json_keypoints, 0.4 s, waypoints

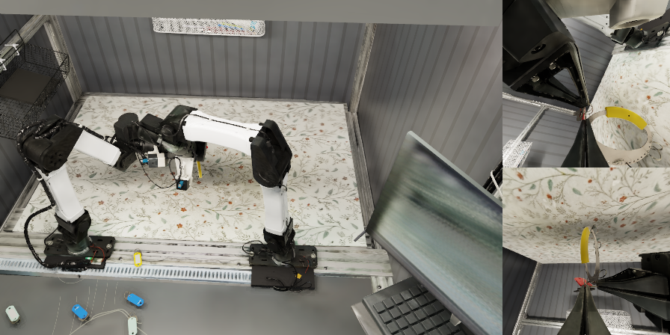R 210 -33 217, 60 -9 -80, 12 99 -3, 2. L 235 -6 200, -11 -99 -1, -35 5 -93, 2. Camera -612 -248 1045, 68 4 -73, 6 -100 0
{"right": {"points": [138.0, -21.9, 312.0, 208.6, -44.0, 216.9, 211.2, -22.5, 216.3]}, "left": {"points": [247.7, 113.5, 202.1, 230.7, -5.2, 190.3, 238.3, -6.3, 210.5]}}

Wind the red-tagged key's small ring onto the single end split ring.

{"right": {"points": [136.7, -20.6, 311.7, 207.3, -41.3, 216.4, 209.6, -21.4, 215.9]}, "left": {"points": [247.8, 113.4, 204.7, 233.5, -5.7, 193.2, 234.7, -6.1, 213.1]}}
